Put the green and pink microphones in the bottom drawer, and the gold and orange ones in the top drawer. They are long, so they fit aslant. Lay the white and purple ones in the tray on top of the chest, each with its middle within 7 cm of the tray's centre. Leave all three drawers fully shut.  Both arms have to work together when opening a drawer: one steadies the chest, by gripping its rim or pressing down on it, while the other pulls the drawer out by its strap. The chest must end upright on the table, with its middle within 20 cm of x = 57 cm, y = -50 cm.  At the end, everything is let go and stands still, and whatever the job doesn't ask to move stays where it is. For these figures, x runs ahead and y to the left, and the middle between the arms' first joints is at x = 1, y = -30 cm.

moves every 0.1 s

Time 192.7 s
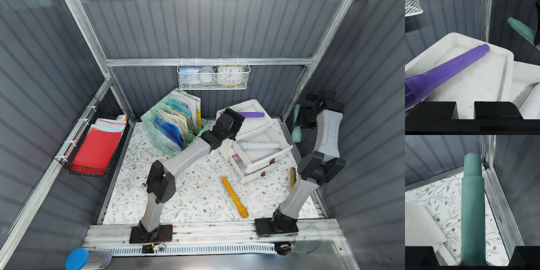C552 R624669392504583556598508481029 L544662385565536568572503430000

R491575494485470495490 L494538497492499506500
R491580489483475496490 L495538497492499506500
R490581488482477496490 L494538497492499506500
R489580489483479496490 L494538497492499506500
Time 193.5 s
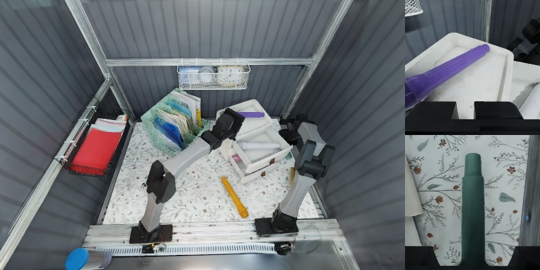C552 R621715388492594534599502517029 L544662385565536568572503430000

R495545490495497498490 L494538497492499506500
R494529491495498499490 L494538497492499506500
R495518492496498499490 L494538497492499506500
R495512494496499499529 L494538497492499506500
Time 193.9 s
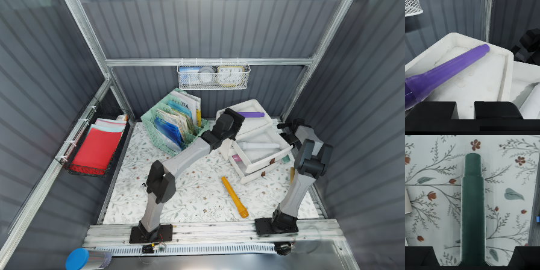C552 R621721387492594533598502518030 L544662385565536568572503430000

R495511494496499499529 L494538497492499506500
R494511494496499499527 L495538497492499506500
R494511494497499499506 L494538497492499506500
R495511494497499500500 L494538497492499506500
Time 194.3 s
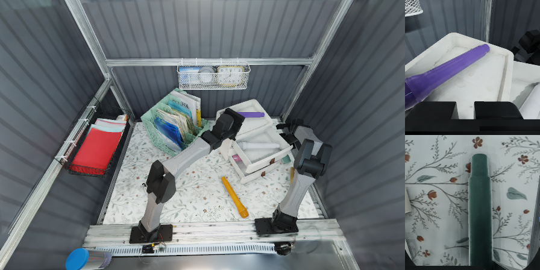C552 R620722386492595531598502519058 L544662385565536568572503430000

R497508495 L494538497492499506500
R499504498 L494538497492499506500
L494538497492499506500
L494538497492499506500
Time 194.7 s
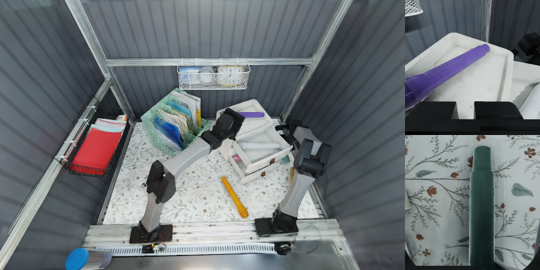C552 R620724385492595530598502519058 L544662385565536568572503430000

L494538497492499506500
L494538497492499506500
L494538497492499506500
L495538497492499506500
L494538497492499506500
L494538497492499506500
L494538497492499506500
R501494503 L494538497492499506500
R502490505 L494538497492499506500
R502478507 L494538497492499506500
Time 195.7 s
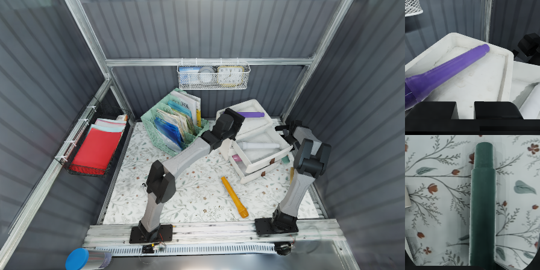C552 R619724384491596527598503519058 L544662385565536568572503430000

R504467511 L494538497492499506500
R504449516505506499490 L494538497492499506500
R504437518507511500490 L494538497492499506500
R502427520509522502500 L494538497492499506500
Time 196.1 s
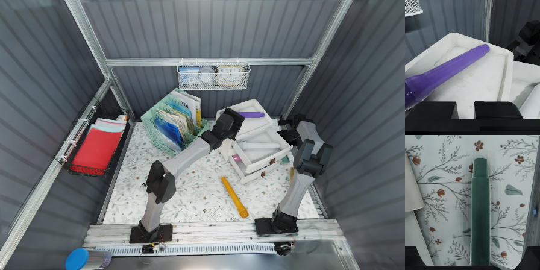C552 R620711386492596527599505515048 L544662385565536568572503430000

R501422521510531503500 L494538497492499506500
R496419517512539505500 L494538497492499506500
R492419514512543506500 L494538497492499506500
R482422503512546507500 L494538497492499506500
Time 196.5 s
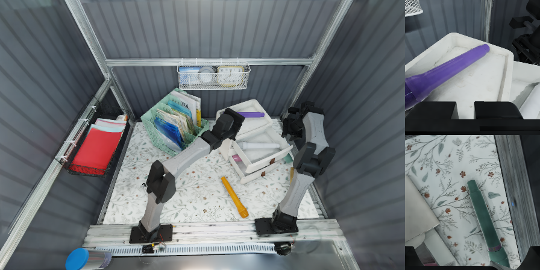C552 R619691391499594535598508481048 L544662385565536568572503430000

R475420498515548506500 L494538497492499506500
R466421487516549506500 L494538497492499506500
R462419480518550506500 L494538497492499506500
R458428472516550508500 L494538497492499506500
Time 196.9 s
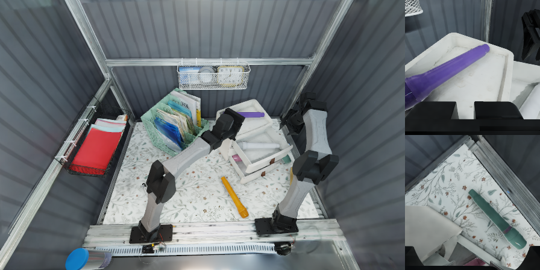C552 R608670389513589544580517443048 L544662385565536568572503430000

R456439469513551511500 L494538497492499506500
R453458468509550517500 L495538497492499506500
R450470470507549521500 L494538497492499506500
R448483470505546526500 L494538497492499506500
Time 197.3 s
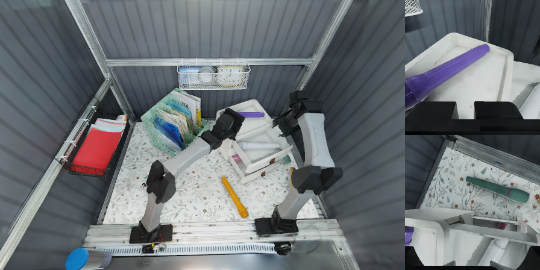C552 R590660379519590540547528416048 L544662385565536568572503430000

R446489472504543529500 L494538497492499506500
R460505477499535523500 L494538497492499506500
R472518483493526518500 L495538497492499506500
R486530490489517511500 L495538497492499506500
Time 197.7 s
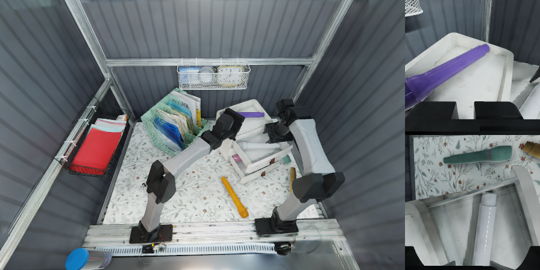C552 R578666372514595530514528405048 L544662385565536568572503430000

R493535493486511507500 L494538497492499506500
R496524497490506504500 L494538497492499506500
R496512498494504503500 L494538497492499506500
R497500497499503503500 L494538497492499506500
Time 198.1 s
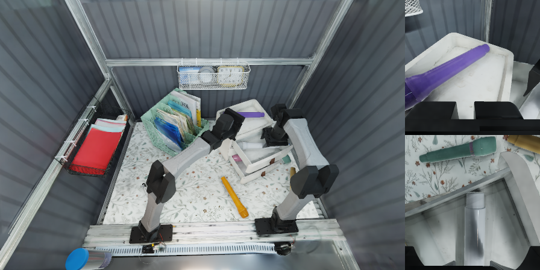C552 R578675371513597519508518402048 L544662385565536568572503430000

R497495496501502503500 L494538497492499506500
R497495496501502503500 L494538497492499506500
R497493497501502503500 L494538497492499506500
R498493498501501502500 L495538497492499506500
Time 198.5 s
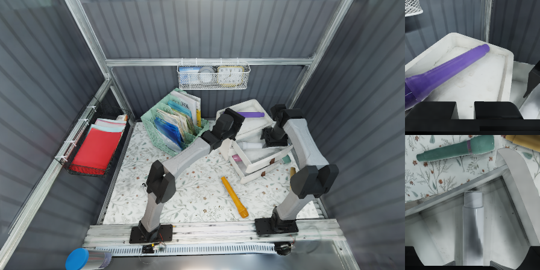C552 R577676370512598517507517402048 L544662385565536568572503430000

R499493498 L494538497492499506500
R500493500 L494538497492499506500
R500493500 L494538497492499506500
R500493500 L494538497492499506500
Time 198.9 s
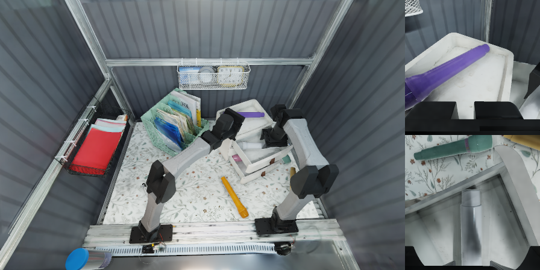C552 R577675370511598517506516401048 L544662385565536568572503430000

R501493500 L494538497492499506500
R501494501 L494538497492499506500
R501496502 L494538497492499506500
R501498502 L494538497492499506500
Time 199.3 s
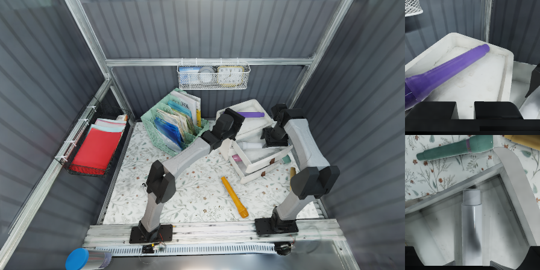C552 R577674370511598518506518402048 L544662385565536568572503430000

L494538497492499506500
L494538497492499506500
L494538497492499506500
L494538497492499506500
L494538497492499506500
R499508502 L494538497492499506500
R497515504499499500500 L494538497492499506500
R497523504496499500500 L494538497492499506500
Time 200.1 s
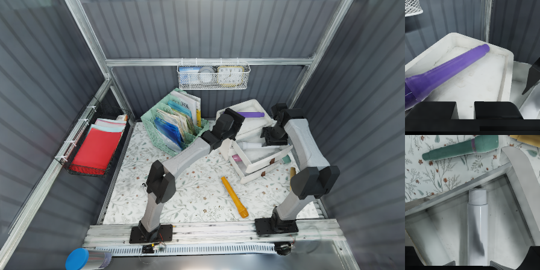C552 R577674372511597521506520402048 L544662385565536568572503430000

R497531499491499500500 L494538497492499506500
R497533500491499500500 L494538497492499506500
R496537501492499500500 L494538497492499506500
R497533500492499500500 L494538497492499506500
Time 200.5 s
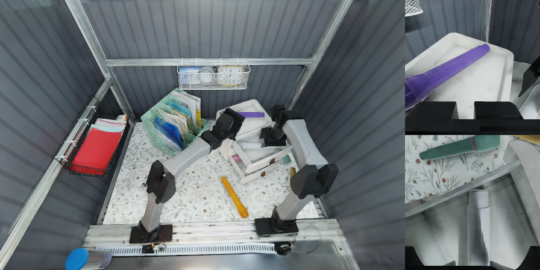C552 R577678373511597520506519402048 L544662385565536568572503430000

R497528497492499500500 L494538497492499506500
R497522497493499500500 L494538497492499506500
R497521497494499500500 L494538497492499506500
R497521497494499500500 L494538497492499506500
R497521497493499500500 L494538497492499506500
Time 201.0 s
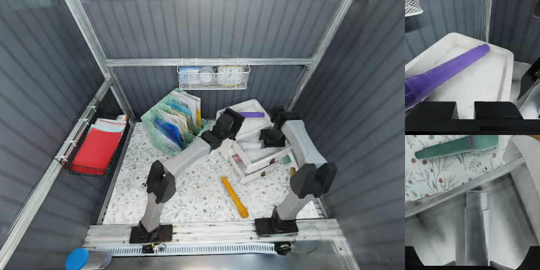C552 R577680373511598518506517402048 L544662385565536568572503430000

R497517497494499500500 L494538497492499506500
R497511498496499500500 L494538497492499506500
R498505499 L494538497492499506500
L494538497492499506500
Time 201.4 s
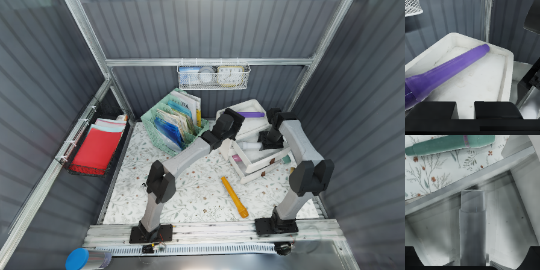C552 R576684372511598514507513401048 L544662385565536568572503430000

L494538497492499506500
L494538497492499506500
R500500500500500500460 L494538497492499506500
R500500500500500500460 L494538497492499506500
R500500500500500500466 L494538497492499506500
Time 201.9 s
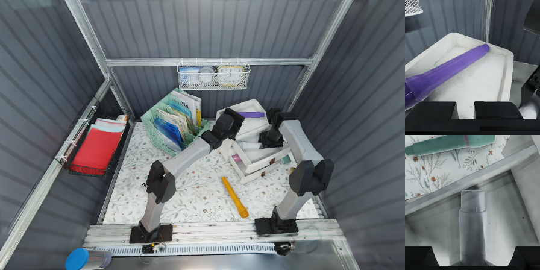C552 R576684372511598514507513401030 L544662385565536568572503430000

R500500500500500500470 L494538497492499506500
R500500500500500500470 L494538497492499506500
R500500500500500500470 L494538497492499506500
R504497492498500500490 L494538497492499506500
R507495484495500500490 L494538497492499506500
R509487482496500500490 L494538497492499506500
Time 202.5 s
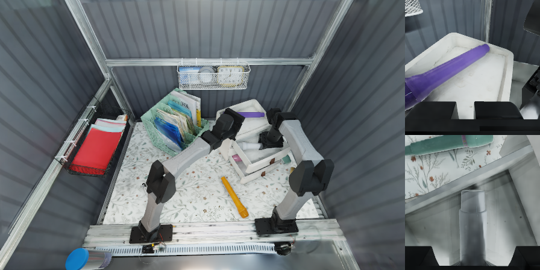C552 R576684370511599511507511401030 L544662385565536568572503430000

R509478483 L494538497492499506500
R506465490506499500490 L494538497492499506500
R504453500515499500490 L494538497492499506500
R502438504523500501490 L494538497492499506500
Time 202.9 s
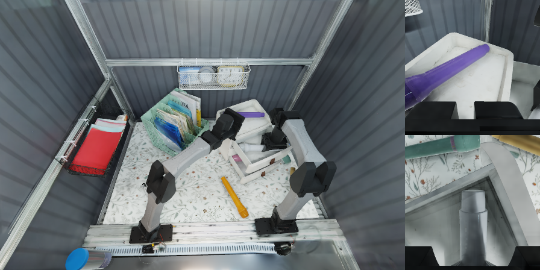C552 R578680367511599509507509401030 L544662385565536568572503430000

R502427503528500501490 L494538497492499506500
R506420509530504502490 L494538497492499506500
R509419516530508503490 L494538497492499506500
R513439536525516505490 L494538497492499506500
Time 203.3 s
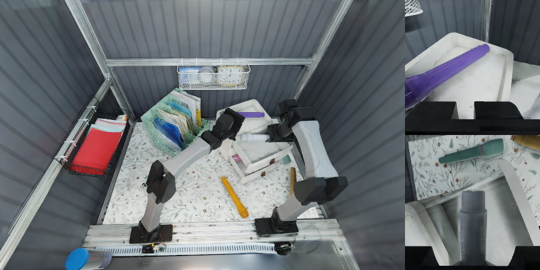C552 R578660371510593535504534406030 L544662385565536568572503430000

R518459550520523508490 L494538497492499506500
R506476560513518508490 L494538497492499506500
R492488564507511506490 L494538497492499506500
R470487548508495499490 L494538497492499506500
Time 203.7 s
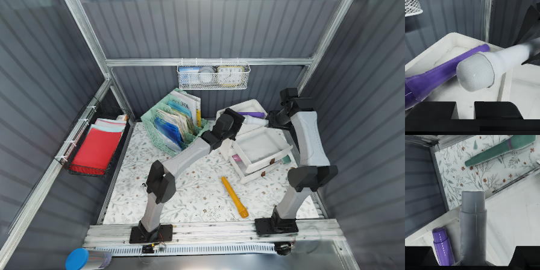C552 R578655391510589544490545411030 L544662385565536568572503430000

R452481527511481493490 L494538497492499506500
R456488515506481492490 L494538497492499506500
R471499516500486493490 L494538497492499506500
R492507513497494494490 L494538497492499506500
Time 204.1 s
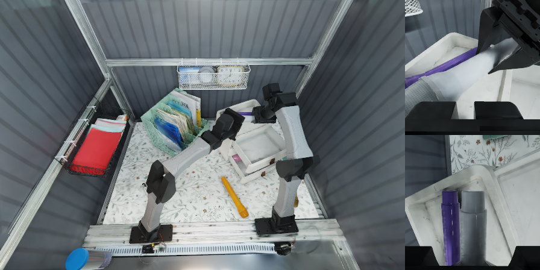C552 R562655397505589546509545411030 L544662385565536568572503430000

R503506510499498496490 L494538497492499506500
R506495503503500497490 L494538497492499506500
R506484500506501498490 L494538497492499506500
R506483500505501499490 L494538497492499506500
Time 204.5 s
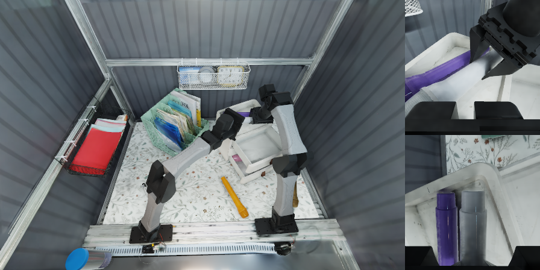C552 R562659399506590543511542410030 L544662385565536568572503430000

R506484498505501499490 L494538497492499506500
R505484498505501499490 L494538497492499506500
R505487499504501499490 L494538497492499506500
R504488498503501500490 L494538497492499506500
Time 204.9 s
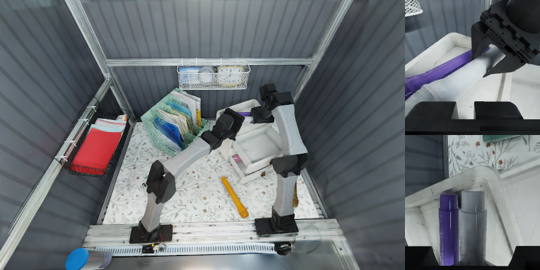C552 R563658399507589544511543411030 L544662385565536568572503430000

R502489499503501500490 L494538497492499506500
R501493498 L494538497492499506500
R501496498 L494538497492499506500
L494538497492499506500
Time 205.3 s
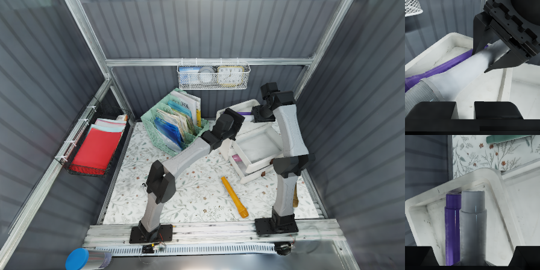C552 R563655398508588547511546412030 L544662385565536568572503430000

L494538497492499506500
L494538497492499506500
R499502500 L494538497492499506500
R500502500 L494538497492499506500
R500502500 L494538497492499506500
R500502500 L494538497492499506500
R500502500 L494538497492499506500
R500502500 L494538497492499506500
R500502500 L494538497492499506500
R500502500 L494538497492499506500
L494538497492499506500
R500502500 L494538497492499506500
R500507501501499500490 L494538497492499506500
R502511502 L494538497492499506500
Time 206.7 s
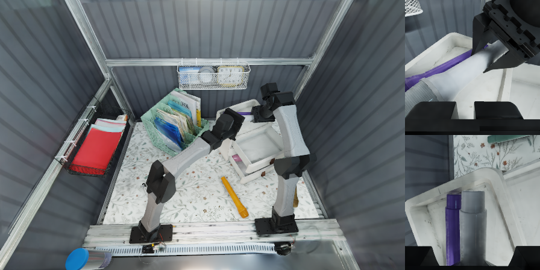C552 R563656399507588548511547412030 L544662385565536568572503430000

R501514499 L494538497492499506500
R500514498 L494538497492499506500
R500513500 L494538497492499506500
R499513500 L494538497492499506500
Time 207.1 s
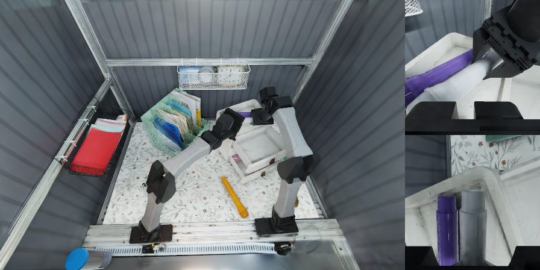C552 R563661399507588548511547412030 L544662385565536568572503430000

R499508500 L495538497492499506500
R500504499 L494538497492499506500
L494538497492499506500
L494538497492499506500
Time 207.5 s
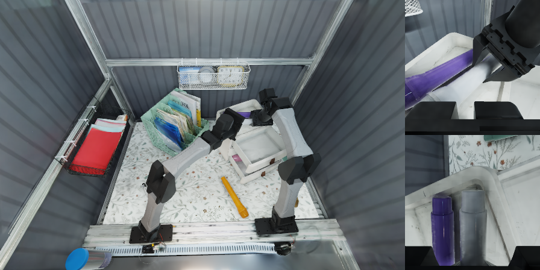C552 R563662399507588547511546412030 L544662385565536568572503430000

R499499500501499501514 L494538497492499506500
R499500500501499501512 L494538497492499506500
R500500500500499501511 L494538497492499506500
L494538497492499506500
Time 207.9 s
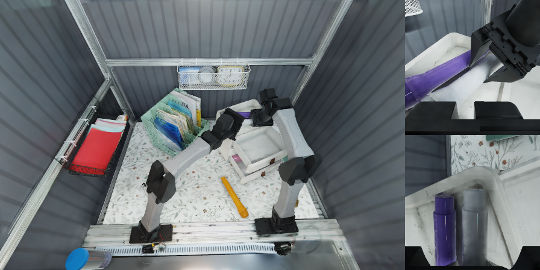C552 R563662399507587548511548413040 L544662385565536568572503430000

R500502500 L494538497492499506500
R500502500 L494538497492499506500
R499502500 L494538497492499506500
R499502500 L494538497492499506500
L494538497492499506500
L494538497492499506500
L494538497492499506500
L494538497492499506500
L494538497492499506500
L494538497492499506500
L494538497492499506500
L494538497492499506500
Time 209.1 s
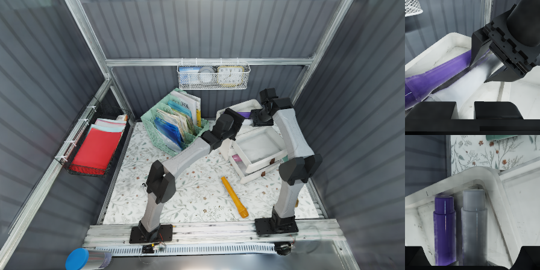C552 R563662399507587548511547413040 L544662385565536568572503430000

L494538497492499506500
L494538497492499506500
L494538497492499506500
R501496499 L494538497492499506500
R501490498 L494538497492499506500
R501475497503500500500 L494538497492499506500
R501465499507500500500 L494538497492499506500
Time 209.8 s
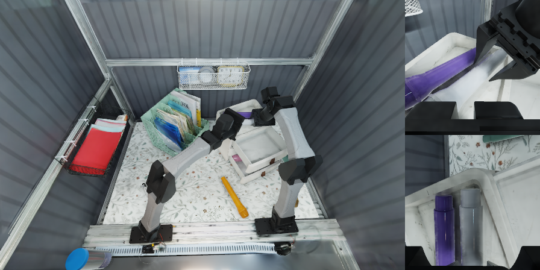C552 R564657396507588548512547412040 L544662385565536568572503430000

R511471487507496500514 L494538497492499506500
R522480475505492499514 L494538497492499506500
R535493458502487497500 L494538497492499506500
R540496449501482496500 L494538497492499506500
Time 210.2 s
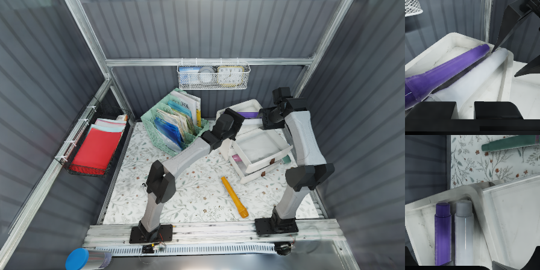C552 R573654388505587549516548414054 L544662385565536568572503430000

R539500445500478495500 L494538497492499506500
R537505446499476495500 L494538497492499506500
R536510447498474495500 L494538497492499506500
R535512447498473495500 L494538497492499506500
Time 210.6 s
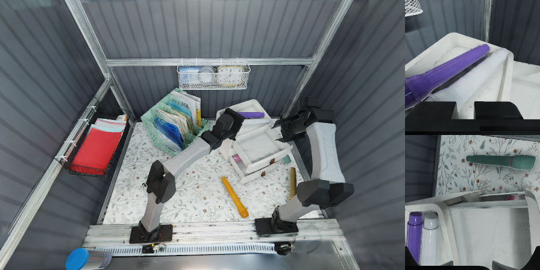C552 R588656370499589546532543416054 L544662385565536568572503430000

R535513446498473494500 L494538497492499506500
R534513446499472494500 L494538497492499506500
R533519448500470491500 L494538497492499506500
R533526451502469489500 L494538497492499506500
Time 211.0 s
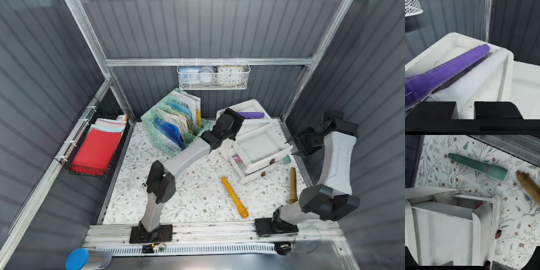C552 R601662352493591540551538423054 L544662385565536568572503430000

R529537455503468486500 L494538497492499506500
R528544459504468483500 L494538497492499506500
R525550465504467480500 L494538497492499506500
R524554467504468479500 L494538497492499506500
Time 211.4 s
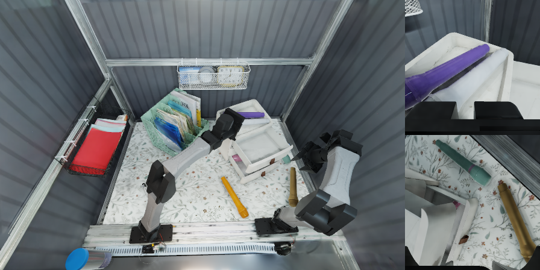C552 R610678339495591541575531441054 L544662385565536568572503430000

R526557474496470480500 L494538497492499506500
R528559480487472480500 L494538497492499506500
R533560491476475481500 L494538497492499506500
R537562496466480481500 L494538497492499506500
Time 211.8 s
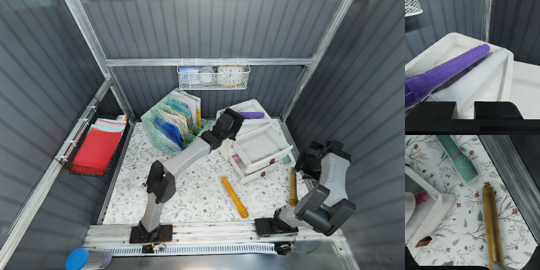C552 R617696335500596530591512461054 L544662385565536568572503430000

R530562498470486485500 L494538497492499506500
R524557496478491487500 L494538497492499506500
R516534493488496490500 L494538497492499506500
R508517492492497494500 L494538497492499506500
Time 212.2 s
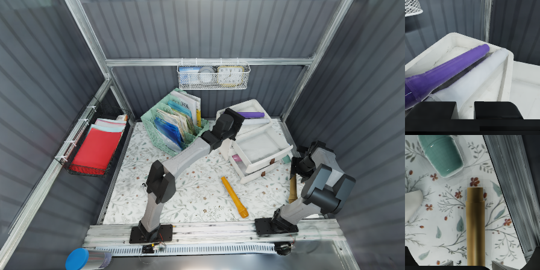C552 R623713334507599510595496469054 L544662385565536568572503430000

R505506495496498496500 L494538497492499506500
R504504499497498496500 L494538497492499506500
R503504499498498497500 L494538497492499506500
R502504500498498497500 L494538497492499506500
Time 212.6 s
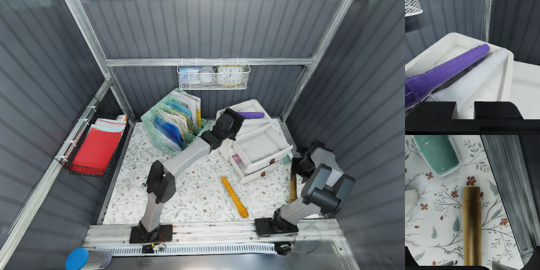C552 R624713334510599509595493470054 L544662385565536568572503430000

R501504499 L494538497492499506500
R500503499 L494538497492499506500
R500502499 L494538497492499506500
L494538497492499506500
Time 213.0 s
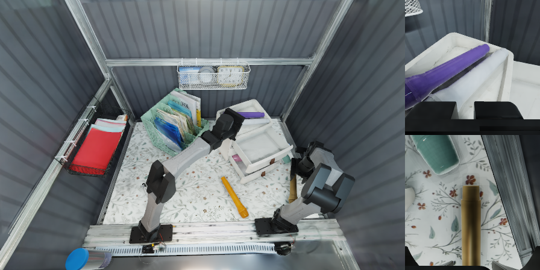C552 R624714333511599507595491471054 L544662385565536568572503430000

L494538497492499506500
L494538497492499506500
R500508500 L494538497492499506500
R500515499 L494538497492499506500
R499520497 L494538497492499506500
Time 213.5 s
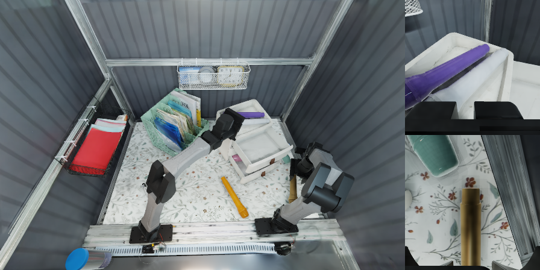C552 R625717334512599508595491471054 L544662385565536568572503430000

R498521496 L494538497492499506500
R499519497 L494538497492499506500
R500517497 L494538497492499506500
R500510498 L494538497492499506500
